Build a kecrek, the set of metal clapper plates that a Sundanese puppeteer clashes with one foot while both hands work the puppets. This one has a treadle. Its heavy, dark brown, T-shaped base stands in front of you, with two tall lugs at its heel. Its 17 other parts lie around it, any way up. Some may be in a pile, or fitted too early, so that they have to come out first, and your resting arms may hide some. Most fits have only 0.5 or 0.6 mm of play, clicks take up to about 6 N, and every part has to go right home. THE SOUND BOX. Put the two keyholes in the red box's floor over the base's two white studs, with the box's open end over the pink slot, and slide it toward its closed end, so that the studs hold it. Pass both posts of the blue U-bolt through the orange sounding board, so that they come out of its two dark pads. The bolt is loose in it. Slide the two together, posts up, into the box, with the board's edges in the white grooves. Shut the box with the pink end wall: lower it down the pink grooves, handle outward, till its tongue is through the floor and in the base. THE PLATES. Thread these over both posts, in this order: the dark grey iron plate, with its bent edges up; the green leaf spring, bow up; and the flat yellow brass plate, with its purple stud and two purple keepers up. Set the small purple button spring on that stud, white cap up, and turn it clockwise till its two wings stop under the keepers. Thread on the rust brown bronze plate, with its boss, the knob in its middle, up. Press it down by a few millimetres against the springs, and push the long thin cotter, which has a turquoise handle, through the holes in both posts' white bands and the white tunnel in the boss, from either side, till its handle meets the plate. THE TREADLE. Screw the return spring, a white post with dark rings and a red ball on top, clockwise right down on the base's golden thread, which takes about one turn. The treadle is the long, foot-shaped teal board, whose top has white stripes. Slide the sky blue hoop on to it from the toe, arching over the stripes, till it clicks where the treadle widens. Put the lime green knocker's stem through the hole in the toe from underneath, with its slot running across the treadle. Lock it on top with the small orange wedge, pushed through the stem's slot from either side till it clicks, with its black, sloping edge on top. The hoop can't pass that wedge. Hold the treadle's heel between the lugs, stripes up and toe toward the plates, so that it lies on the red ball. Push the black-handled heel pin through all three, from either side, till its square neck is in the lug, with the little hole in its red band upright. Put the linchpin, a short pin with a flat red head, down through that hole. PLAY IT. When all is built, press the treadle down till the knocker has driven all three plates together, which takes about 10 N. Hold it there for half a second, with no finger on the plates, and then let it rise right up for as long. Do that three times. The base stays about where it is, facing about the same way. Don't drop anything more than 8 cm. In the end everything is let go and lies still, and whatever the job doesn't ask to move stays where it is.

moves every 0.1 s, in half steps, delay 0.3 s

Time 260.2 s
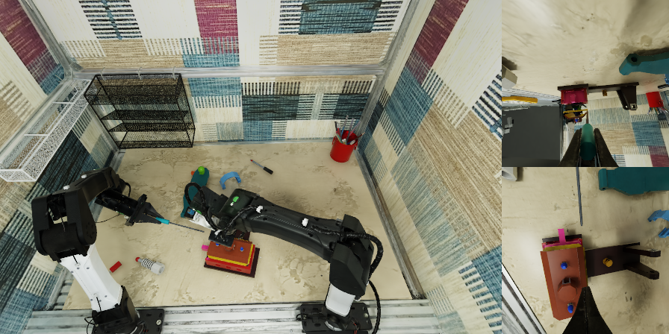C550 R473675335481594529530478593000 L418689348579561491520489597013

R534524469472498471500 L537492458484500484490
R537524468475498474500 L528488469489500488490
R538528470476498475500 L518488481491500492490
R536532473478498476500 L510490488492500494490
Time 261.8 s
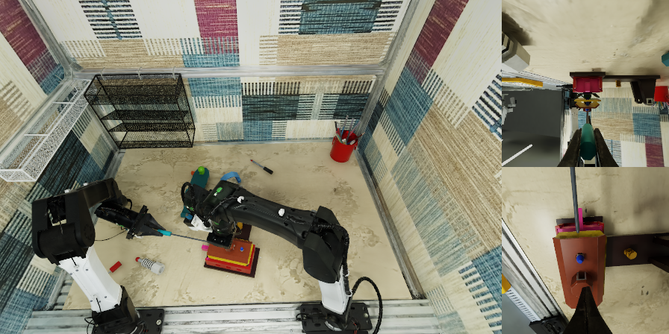C550 R476681329497600507526494596000 L423689338585550485519498598013

R508508494
R505506497
R504506498
R503504500
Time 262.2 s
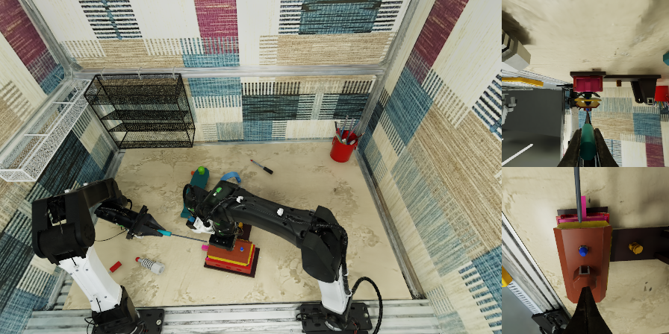C550 R478682328501600504525496597000 L423688338585550485519498598013

hold
hold
hold
hold
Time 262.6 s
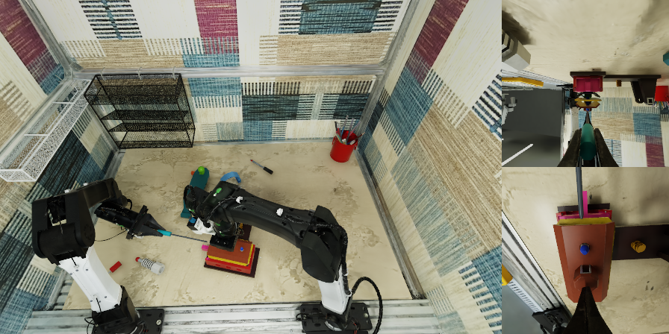C550 R479683327502600503525497597000 L423688338585550485519498598013

R497504500 L508504499
R496506499 L517504498
R496510499 L520506498
R494508501 L521504499
R493508502 L516502503505498504490
R493506502 L516502506505496504490
R492506501 L516500506506496502490
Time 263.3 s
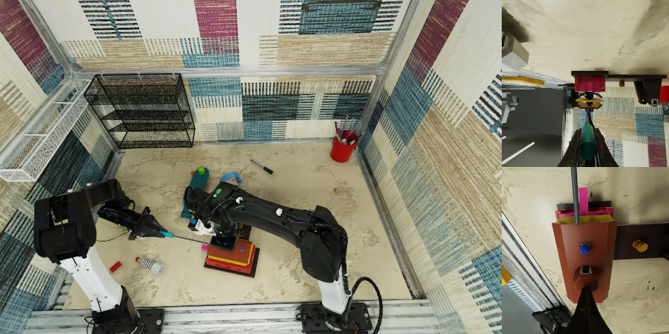C550 R479684327503600502525497597000 L425689337585549483521499598013

R493506502 L516502506503496503490
R493504502 L510502506
R493502502 L505500507
R493502502 L502500507504496501490
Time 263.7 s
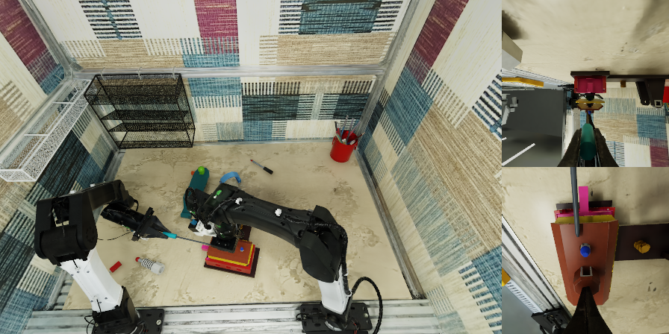C550 R479685327503600502525497597000 L428689336585550483521498598013

R493500502 L501498506
R495500503 L501498506
R495500503 L501498506
R496500502 L501498506
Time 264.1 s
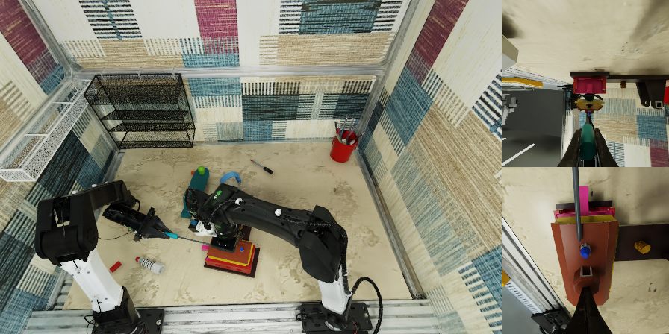C550 R479686327503600502525497597000 L429690336585550483521498598013

hold
hold
hold
hold
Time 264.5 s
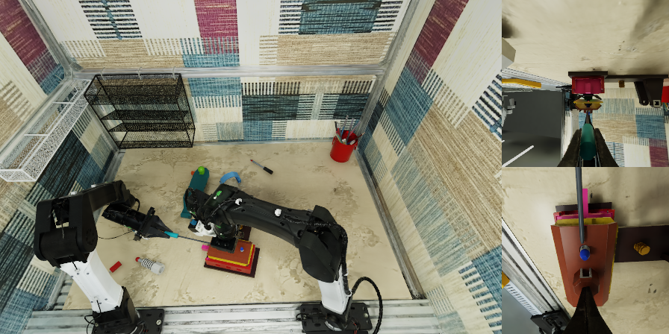C550 R479686327502600503525497597000 L429690337585551485520497598013

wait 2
L500500497
L501500496499500502490
L503498497
L504498498
L506500499
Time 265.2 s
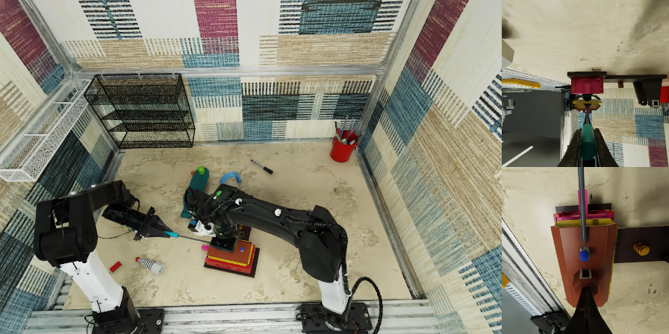C550 R479686327502600503525497597000 L429690337585551485519497598013

L507502498
L507502498
L506500499
L506500499
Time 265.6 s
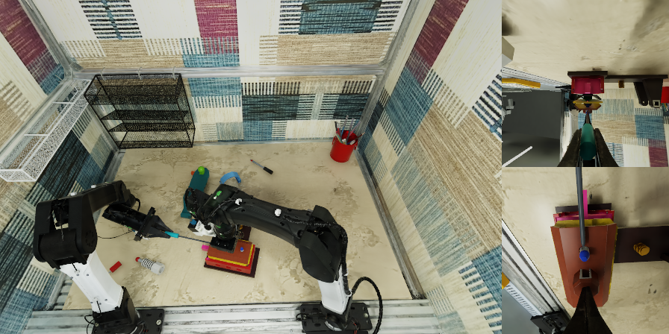C550 R478686327502600503526497597000 L430689337585551485519497598013

L506500499
L506500499
L507500501
L507500501
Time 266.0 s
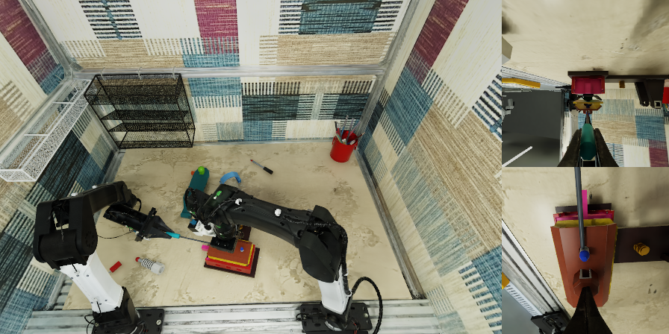C550 R478686327502600503526497597000 L430690336585551485519497598013

L506500499
L506500499
L507500498
L507500498
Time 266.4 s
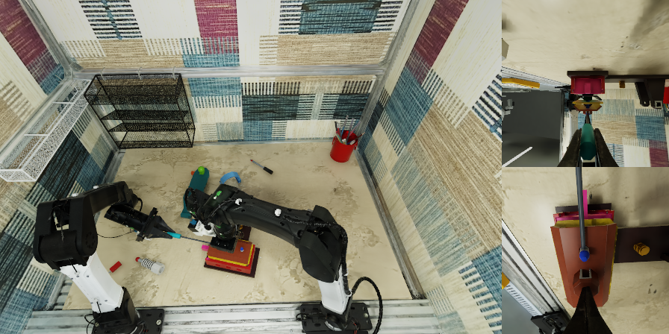C550 R478686327502600503526497597000 L431690336584551485519497598013

L507500498
L506500499
L504500498
hold
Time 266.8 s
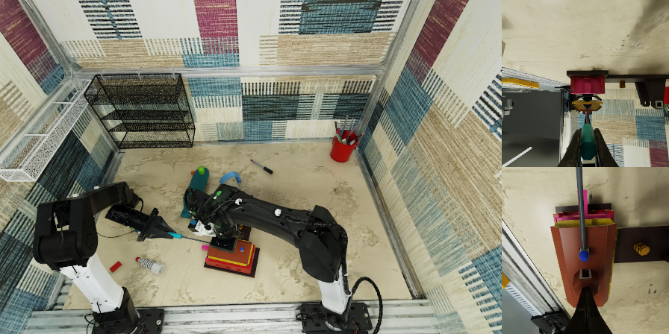C550 R478686327502600503526497597000 L432690336585551485519497598013

hold
hold
hold
L513500497
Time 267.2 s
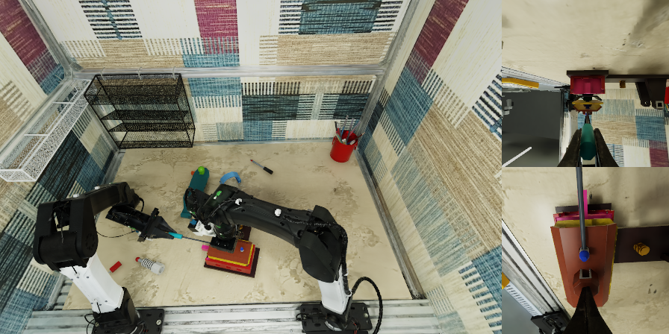C550 R478686327502600503526497597000 L432690336585551485519497598013

L525500495
L535500493
L538500492501498498490
L538500492
L536500494
L538500495
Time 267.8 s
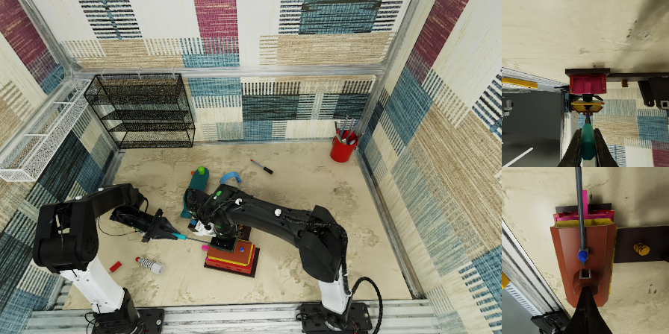C550 R478686327502600503526497597000 L436690335584551485520496598013

L538500495
L538500495
L538500495
L531500497
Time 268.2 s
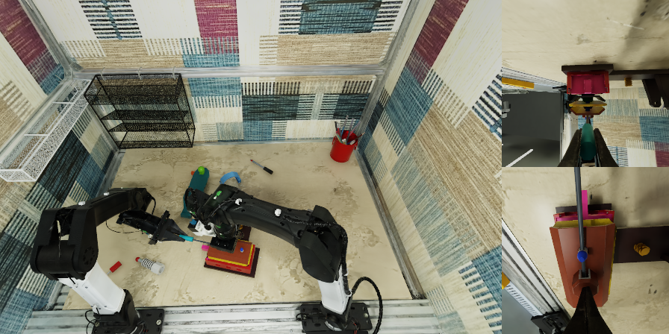C550 R478686327502600503526497597000 L442690333584552485520495598013

L524500499
L517500501
L516500500
L514500502
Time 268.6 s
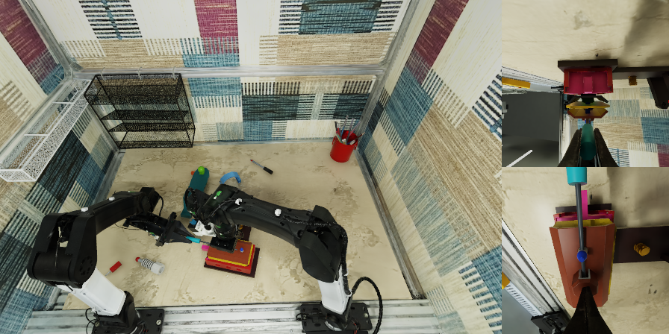C550 R478686327502600503526497597000 L448690332584552486520495598013

L514500502501500496490
L514500502
L517500501
L521500499
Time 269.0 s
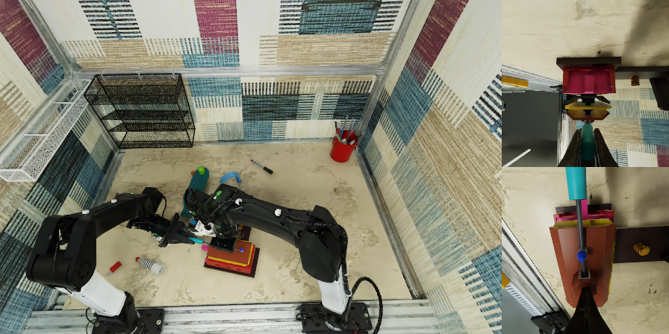C550 R478686327502600503526497597000 L450690332584552486519497598013

L523500501
L518500500
L517498501
L518498500
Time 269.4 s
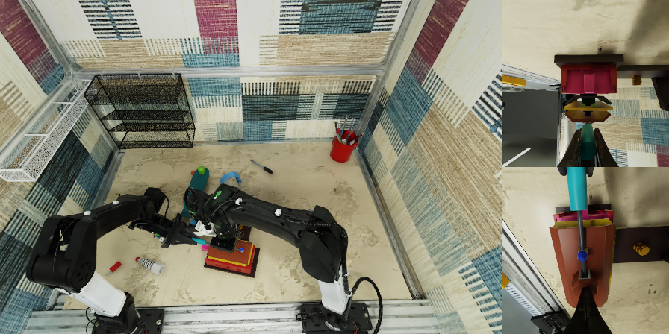C550 R478686327502600503526497597000 L452690331585551485519497598013

L517498501
L514498502
L510496501
L507496501
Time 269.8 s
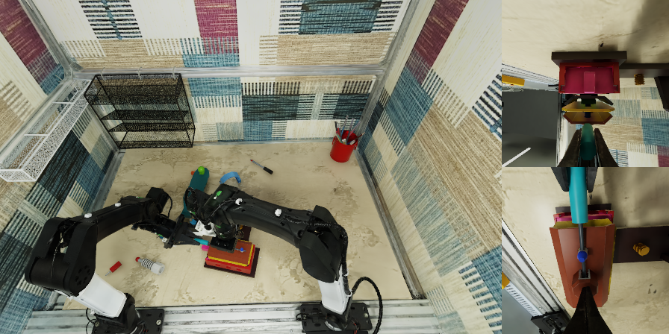C550 R478686327502600503526497597000 L454690331585551485519497598013

L506496502
L505496504
L505496504
L505496504
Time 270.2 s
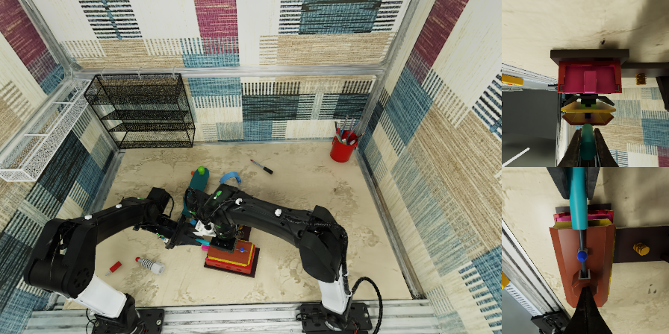C550 R478686327502600503526497597000 L456690330585551485518498598013

L503496503
L503496503
L503498503
L503498503
L502498501
L502498501
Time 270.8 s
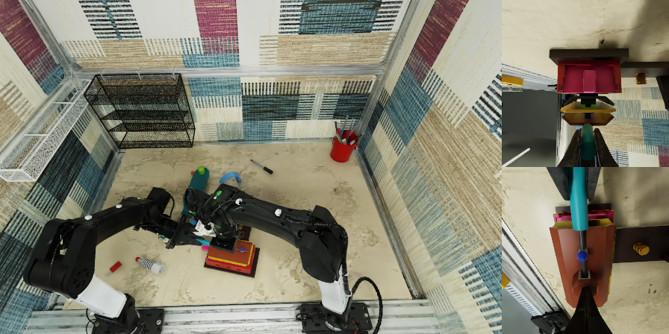C550 R479686327502600503526497597000 L456690330585551485519497598013

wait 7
L502498501500500497514
L502498501500500497508
L502498501500500497506
L493504502
L492508504
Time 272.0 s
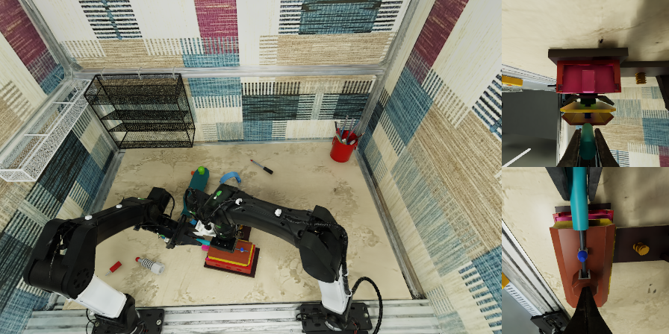C550 R479686327502600503526497597000 L456689330585550485519496598019

L492508501
L494508501
L471496504499498507500
L447484510499498507500
L431468518504496508500
L428458515508496509500
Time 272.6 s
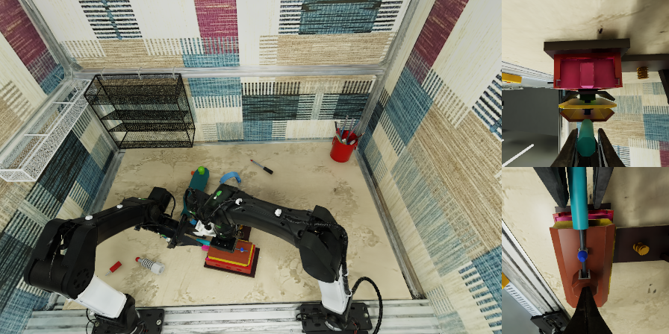C550 R479686327502600503526497597000 L457688330586548485519496598021

L442468501505500509500
L446462499512496510500
L445450506521490509500
L450450510524488509500
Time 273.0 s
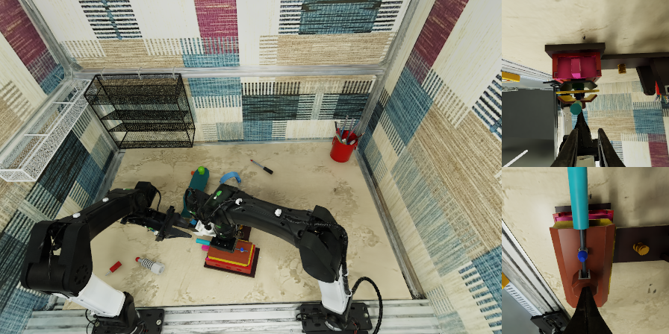C550 R479686327502600503526497597000 L447682336586550492514492599021

L450446516527484512500
L449446517528482513500
L457460514523486514500
R500480500 L452454517526482516500
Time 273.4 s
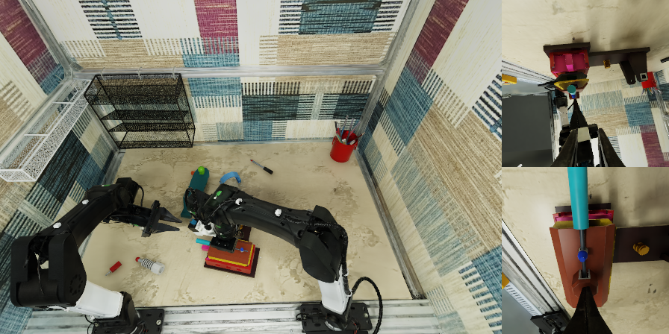C550 R479686327502600503526497597000 L439674338585552504507481598021

R500460500 L446450518528478516500
R484432500505500504500 L435440519531472518500
R469412500508502509500 L431432518536468519500
R444438498511504515500 L439440514530470517500
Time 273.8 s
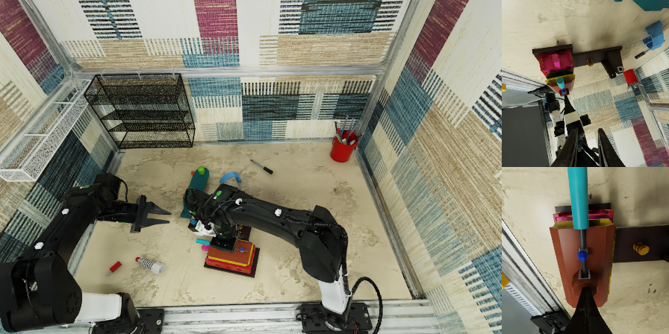C550 R479685327502600503526497597000 L432666341582554520499467594021

R433476496510506516500 L443452512526472516500
R423510498510508516500 L447458513521474515500
R437516507508508512500 L460472514514482512500
R427514509510510516500 L459472515515480513500
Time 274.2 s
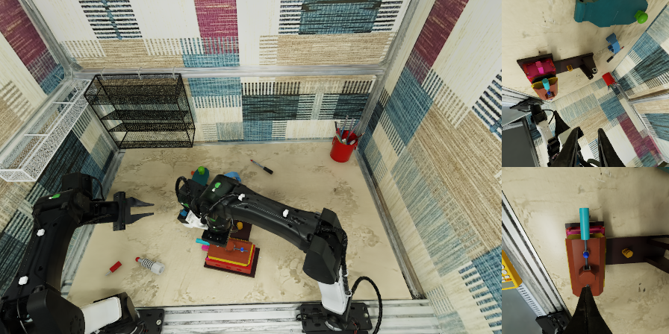C550 R472673327492599508526495597000 L423656342573554543487450586021

R414514509512512520500 L452470514515478513500
R400516505512512523500 L442462514520472514500
R415512508512510520500 L453468516518478513500
R417514509512510520540 L456466513518480513500
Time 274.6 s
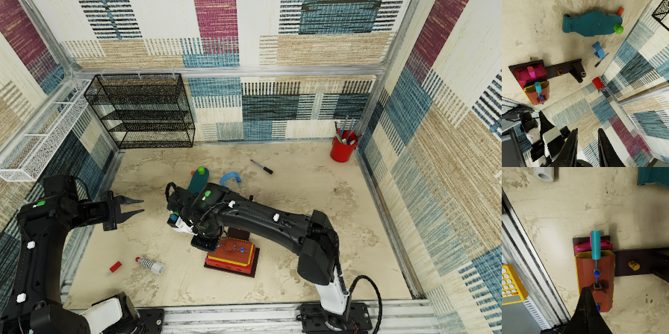C550 R463676325487599509528495596000 L417651342566553553480444580021

R415516508510510522540 L453464510520478514500
R402526502510510522539 L441456508524474515500
R419522503509508518515 L454462508520480514500
R419524500509510518508 L461460504521482515500
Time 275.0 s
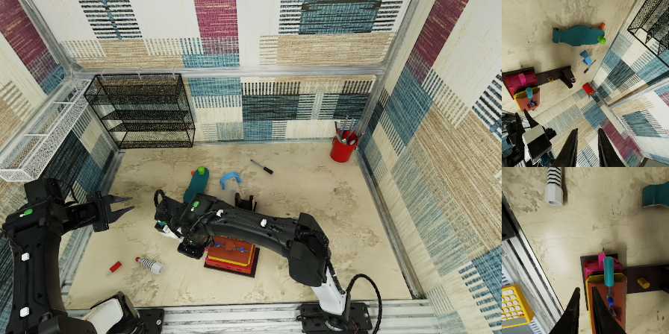C550 R453679323480597512531495595026 L411647342557551564473438573021

R416524500507512519500 L462458499523482514500
R407530496508512522500 L454452493527476515500
R423524498506510518500 L466458497524484512500
R426530498507508516500 L473460495524486512500
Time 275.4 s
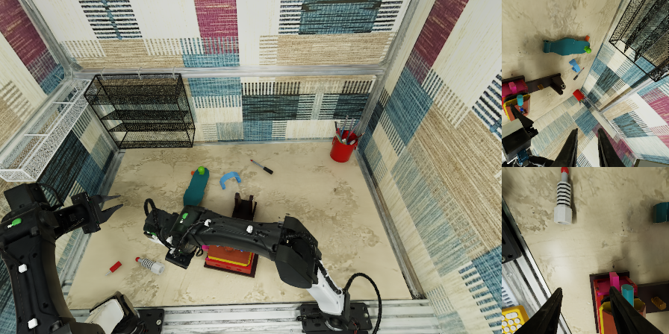C550 R444685320476596513532495595053 L406643342548549573469432566021

R425534500506510518500 L474460494524486512500
R419540497506510518500 L471458488524484515500
R429534498506508515500 L476464491521488512500
R439530504505508512500 L484478500514494509500
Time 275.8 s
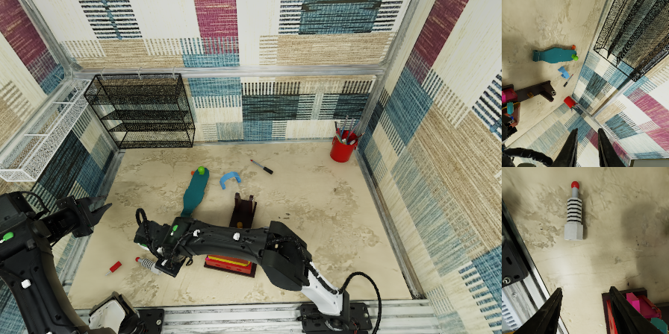C550 R434691317470594514535497594053 L400637339536543583466423554021

R447522513507508514500 L489486507510500506500
R452520520508506512500 L489492509508500506500
R458520519507506511500 L489492509508500506500
R460520516506504508500 L489494509508500506500
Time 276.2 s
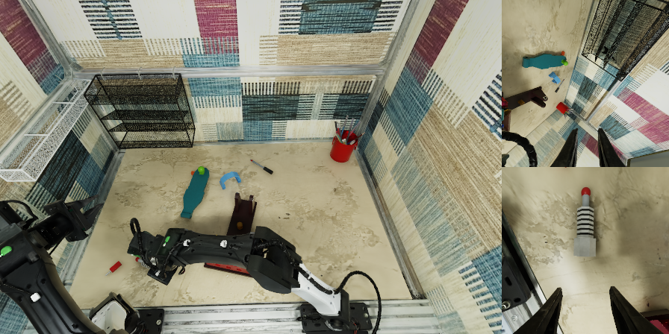C550 R427699314468594514537498593053 L398633336528538588466418546021

R464516515506504508500 L488494511506500505500
R466512516506504508500 L491496508505500504500
R467510514506504508500 L493496505
R467512514505504507500 L495498503
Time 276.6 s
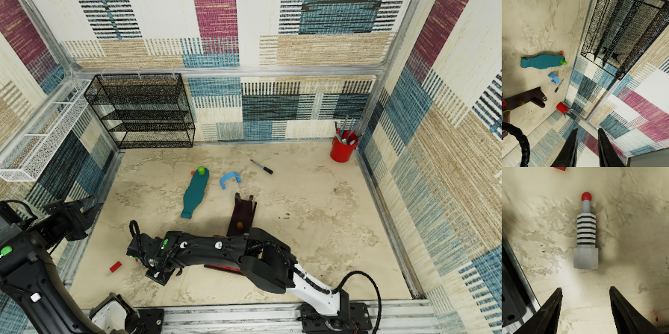C550 R424703315466593515537499593053 L398633336528537589466417545021

R470512514505504507500
R474508512505504507500
R477504512506504505500
R478500510506504505500
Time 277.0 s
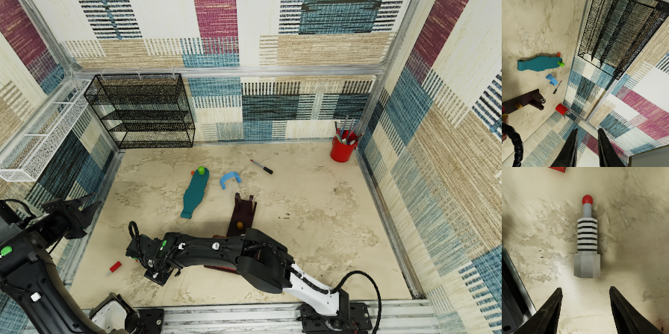C550 R422705316466593515538499593053 L397632337527535590468415543021

R480502512506504505500
R481502510506504505500
R481502510506504505500
R484502510505504504500
